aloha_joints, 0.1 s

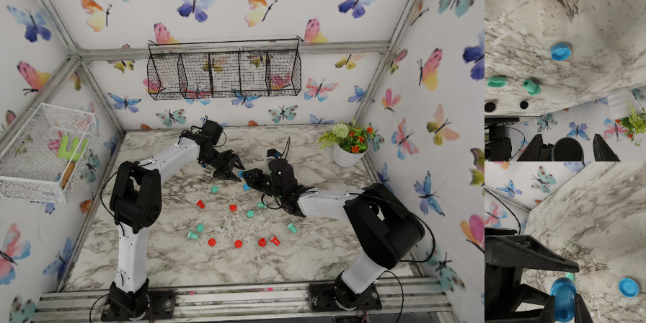R joints 33 97 45 26 -10 50, 372 -33 130, 66 62 -42, 14 -65 -75, 17. L joints -26 125 103 -48 41 -102, 389 -6 116, -5 -69 -72, 93 -30 22, 47. Camera -101 -6 808, 62 -1 -78, -4 -100 -1
[-0.452, 2.184, 1.800, -0.838, 0.709, -1.772, 0.51, 0.576, 1.685, 0.779, 0.457, -0.172, 0.871, 0.18]

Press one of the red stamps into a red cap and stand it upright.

[-0.384, 2.138, 1.790, -0.958, 0.696, -1.634, 0.51, 0.554, 1.646, 0.879, 0.174, -0.184, 0.736, 0.00]
